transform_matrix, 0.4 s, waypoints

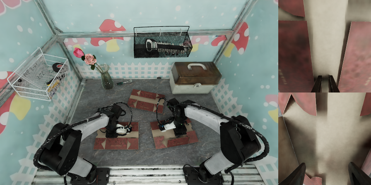R 230 -191 49, -12 -2 -99, 98 15 -12, 71. L 223 202 19, 0 1 -100, -100 0 0, 10. Camera -52 41 797, 62 0 -78, -1 -100 0
right matrix: -0.148 0.982 -0.118 0.230 0.989 0.147 -0.022 -0.191 -0.005 -0.120 -0.993 0.049; gripper: 0.071
left matrix: -0.001 -1.000 0.000 0.223 -1.000 0.001 0.009 0.202 -0.009 0.000 -1.000 0.019; gripper: 0.010

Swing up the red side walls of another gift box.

right matrix: -0.150 0.978 -0.146 0.206 0.989 0.148 -0.028 -0.198 -0.006 -0.148 -0.989 0.060; gripper: 0.090
left matrix: -0.003 -1.000 -0.005 0.222 -1.000 0.003 0.010 0.202 -0.010 0.005 -1.000 0.016
